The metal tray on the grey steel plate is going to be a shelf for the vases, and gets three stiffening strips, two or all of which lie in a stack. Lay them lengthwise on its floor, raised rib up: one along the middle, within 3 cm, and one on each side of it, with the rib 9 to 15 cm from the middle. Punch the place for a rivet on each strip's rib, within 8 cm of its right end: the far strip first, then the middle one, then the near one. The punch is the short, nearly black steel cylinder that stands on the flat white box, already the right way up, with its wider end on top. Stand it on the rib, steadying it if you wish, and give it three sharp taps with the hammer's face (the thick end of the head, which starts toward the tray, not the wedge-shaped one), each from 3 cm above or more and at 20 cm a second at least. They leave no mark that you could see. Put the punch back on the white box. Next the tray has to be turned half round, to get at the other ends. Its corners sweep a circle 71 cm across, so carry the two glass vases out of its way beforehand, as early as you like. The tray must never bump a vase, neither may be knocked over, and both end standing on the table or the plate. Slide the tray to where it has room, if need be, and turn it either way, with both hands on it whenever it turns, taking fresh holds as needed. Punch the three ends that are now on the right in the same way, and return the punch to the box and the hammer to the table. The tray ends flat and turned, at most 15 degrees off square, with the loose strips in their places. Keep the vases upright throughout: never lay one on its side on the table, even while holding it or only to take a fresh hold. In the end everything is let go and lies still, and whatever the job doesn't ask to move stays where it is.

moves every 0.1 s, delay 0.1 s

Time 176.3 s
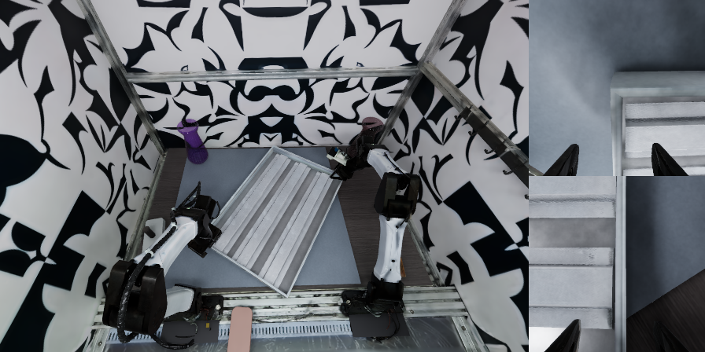C553 R582711411452584526551503586065 L448708322500600502552498585066

R499457494503520499500 L502469505496526502500
R497468484502527499500 L506483517494537503500
R493474486505530499500 L511491530494543503500
R491480483506533499500 L516495547496546503500
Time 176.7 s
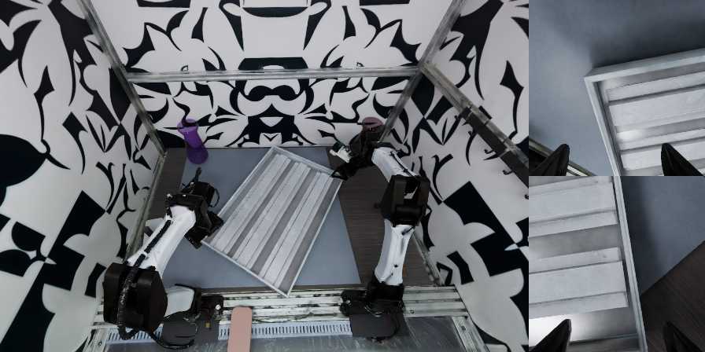C553 R581701404457585531566506575074 L450697328500600503570498572073

R491481481508536499500 L518497558498547502500
R490481474509540498500 L520500564498548502500
R488480468510543498500 L521502567499548502500
R487482463511546499500 L521505565498549502500
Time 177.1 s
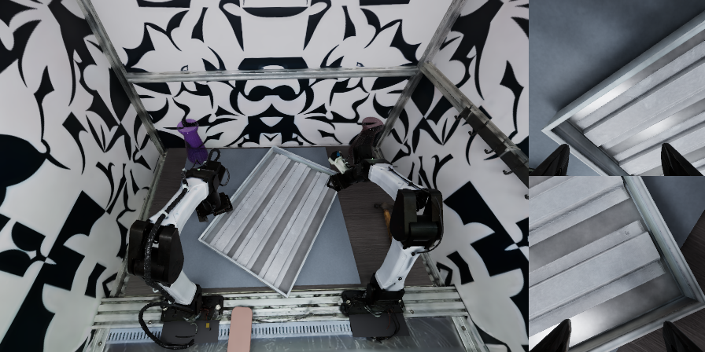C553 R575701388472588539586505551074 L456695348500600502594500535073

R488484461511548499500 L520507562498549502500
R491488462511550500500 L518511553498549502500
R493492462511552500500 L516515545497549502500
R496497468510553500500 L511518528497546502500
